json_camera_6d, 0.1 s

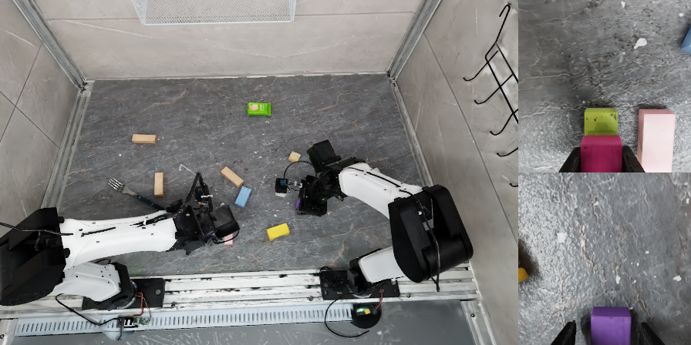R 124 94 900, -34 41 85, 13 -87 47, 48. L -141 161 840, -3 14 99, 100 -5 4, 29. Camera 862, 1 -47 -88
{"right": {"position": [0.124, 0.094, 0.900], "rotation": [-0.930, -0.274, -0.244, 0.131, -0.870, 0.474], "gripper": 0.048}, "left": {"position": [-0.141, 0.161, 0.840], "rotation": [-0.056, -0.989, 0.137, 0.998, -0.052, 0.036], "gripper": 0.029}}

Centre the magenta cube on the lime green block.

{"right": {"position": [0.124, 0.095, 0.907], "rotation": [-0.931, -0.280, -0.233, 0.141, -0.868, 0.476], "gripper": 0.048}, "left": {"position": [-0.143, 0.164, 0.846], "rotation": [-0.051, -0.988, 0.143, 0.998, -0.045, 0.046], "gripper": 0.019}}
